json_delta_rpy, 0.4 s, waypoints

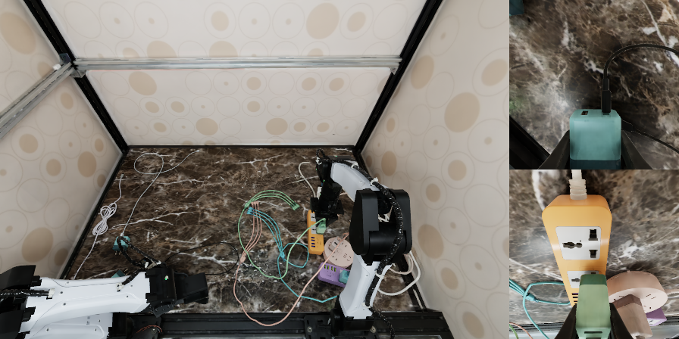R 300 -297 75, -26 3 -96, -12 -99 1, 26. L 104 199 33, 30 28 -91, 69 -72 1, 40. Camera -60 -58 798, 64 -1 -77, -1 -100 0

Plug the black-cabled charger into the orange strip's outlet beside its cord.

{"right": {"position": {"x": -0.2, "y": 0.0, "z": -14.7}, "rotation": {"roll": -0.5, "pitch": -0.5, "yaw": 0.0}, "grip": 0.00}, "left": {"position": {"x": -1.6, "y": 3.9, "z": 47.7}, "rotation": {"roll": 0.8, "pitch": 0.1, "yaw": 0.0}, "grip": 0.00}}
